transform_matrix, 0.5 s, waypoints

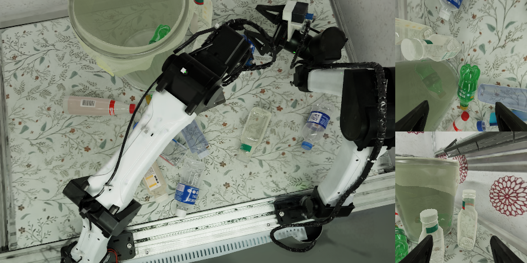R 504 -232 181, 60 79 12, 80 -60 2, 72. L 372 -62 194, 41 -9 -91, -90 -20 -39, 79. Camera 149 -9 771, 17 -3 -98, -20 -98 0
right matrix: -0.087 0.798 0.596 0.504 -0.085 -0.602 0.794 -0.232 0.993 0.018 0.121 0.181; gripper: 0.072
left matrix: 0.144 -0.899 0.414 0.372 -0.977 -0.196 -0.086 -0.062 0.159 -0.392 -0.906 0.194; gripper: 0.079

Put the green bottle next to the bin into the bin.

right matrix: -0.107 0.793 0.599 0.503 -0.086 -0.608 0.789 -0.235 0.991 0.033 0.133 0.189; gripper: 0.073
left matrix: 0.106 -0.944 0.312 0.381 -0.994 -0.100 0.037 -0.053 -0.004 -0.314 -0.949 0.124; gripper: 0.080
